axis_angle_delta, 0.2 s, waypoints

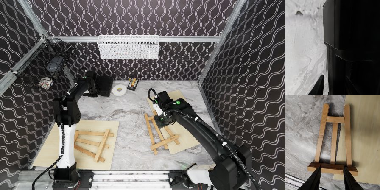R 260 -167 160, 23 11 -97, 43 -90 0, 39. L 571 320 35, 36 17 -92, 93 -2 36, 34. Camera -56 -62 800, 63 0 -78, 0 -100 0

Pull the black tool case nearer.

right position: 0.0 0.0 0.0; gripper: 4.0
left position: 0.4 0.4 0.0; rotation: -0.31 -0.93 0.20 0.8; gripper: 3.4
